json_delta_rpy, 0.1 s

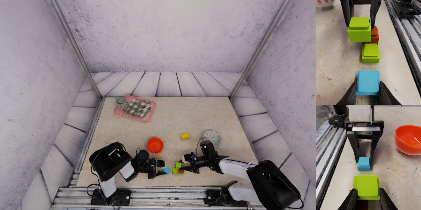R 153 -81 64, -3 88 -47, 100 3 -1, 31. L 139 21 18, 2 -88 -48, -100 -2 -1, 30. Camera -95 51 895, 65 1 -76, 1 -100 0

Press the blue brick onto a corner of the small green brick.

{"right": {"position": {"x": -0.4, "y": -0.8, "z": -2.6}, "rotation": {"roll": -0.4, "pitch": 0.4, "yaw": -0.1}, "grip": 0.00}, "left": {"grip": 0.00}}
